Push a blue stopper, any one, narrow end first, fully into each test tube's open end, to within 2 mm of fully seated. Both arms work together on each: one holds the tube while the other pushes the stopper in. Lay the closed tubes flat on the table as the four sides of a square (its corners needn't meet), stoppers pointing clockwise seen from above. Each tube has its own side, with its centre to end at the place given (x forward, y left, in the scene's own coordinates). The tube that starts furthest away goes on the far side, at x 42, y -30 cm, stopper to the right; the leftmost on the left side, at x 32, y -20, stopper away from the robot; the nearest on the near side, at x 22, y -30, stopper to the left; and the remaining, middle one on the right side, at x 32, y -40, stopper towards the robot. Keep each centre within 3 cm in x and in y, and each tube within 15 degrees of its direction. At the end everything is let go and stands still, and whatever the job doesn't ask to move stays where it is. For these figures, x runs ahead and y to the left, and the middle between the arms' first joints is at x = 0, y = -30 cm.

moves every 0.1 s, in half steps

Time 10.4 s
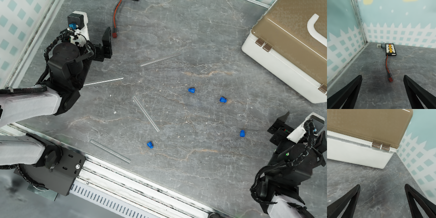C580 R601666268563535569578476441092 L448661339516529594598502483091

R496502502499496503460 L504502498496502502460
R491502504495492504460 L510502498494506501460
R480504509490480511460 L521504493486514502460
R471502513487472514478 L534498492479520502478
R463496520483464516487 L547490493476526504488
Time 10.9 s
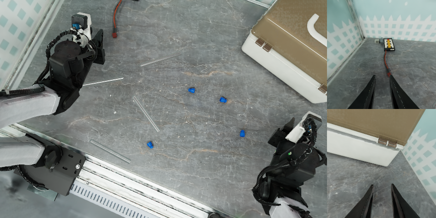C580 R598667268555542572583478449032 L450663338519538590597503478031

R456500523479458518500 L554492490470530506500
R452508521473454518500 L554506483465532511500
R448514516470452517500 L553518477462534512500
R446516512468452516500 L555520472461536515500
R444516511467450514500 L555516472461536517500
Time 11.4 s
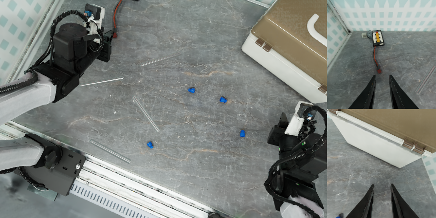C580 R591667273531558576595482475031 L459663337531556577592501462030

R446512510466450512500 L555516472462538518500
R445514509465450511500 L553522471463538520500
R446522506465450509500 L548530466460538524500
R444528500463450510500 L548530464461536526500
R443528499462450508500 L548524466464536527500
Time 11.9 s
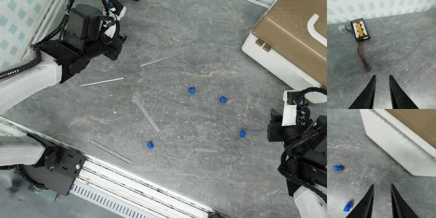C580 R584668277508572569599484505031 L469665335537574556583501444030

R441522499463450505500 L548520464465536526500
R441518499462450503500 L543520464466536528500
R438518498461448501500 L541520463466536528500
R441520495462448499500 L541520463467536530500
R441520490462450499500 L538520462468536531500
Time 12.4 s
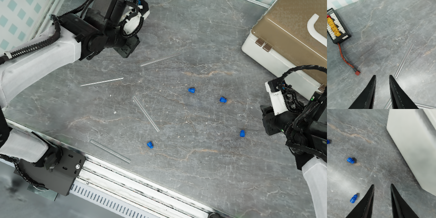C580 R576670281492584553593487535031 L479667332534588534569502428030

R442520488462450497500 L535520461469536533500
R445518489463450496500 L533520460469536533500
R447516488464450492500 L531520461469536535500
R450518485463452490500 L528520459472536536500
R453518483464452487500 L526518458473534538500
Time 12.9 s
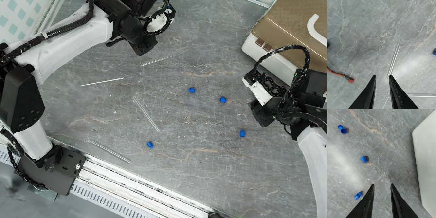C580 R567671285484593534577490563031 L489669329522596515552501415030

R457518481463452485500 L521518458474534540500
R461516480464452483500 L516516462476532541500
R461516480465452480500 L510516463479530542500
R464514478467454479500 L496514465483524536500
R470514476467458479500 L487510469484518529500
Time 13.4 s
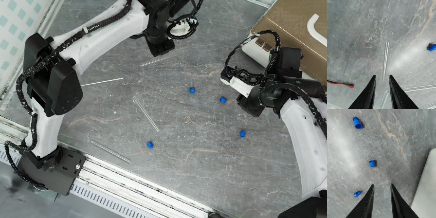C580 R559673289488598517555492583031 L498671326507600503536500407030

R480512474471466482500 L478506475488512523500
R486510473474472485500 L481504482490506517500
R488510472477474486500 L483506486493504514500
R485508476479476487500 L484506489493504509500
R483508477479476487500 L487506490495502509500
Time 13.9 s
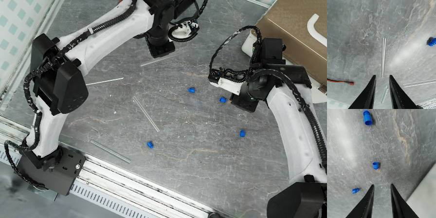C580 R556674289495600508540494591031 L497671324502600501533500406030

R486508478480478489500 L488506492494502507500
R489508479480480489500 L492506492496502506500
R494508476483486492500 L494504496
R498506475485490496500
R499506472486494497500
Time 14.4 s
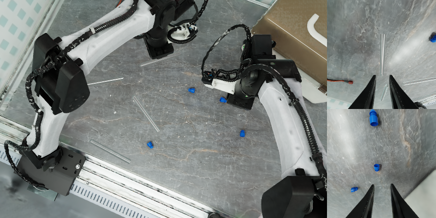C580 R554674290500600505533495594031 L495672323499600498532499405030

R500506474486496497500
R500506474487496499500
R498504475487496499500
R498504479488496498500
R498504486491498499500
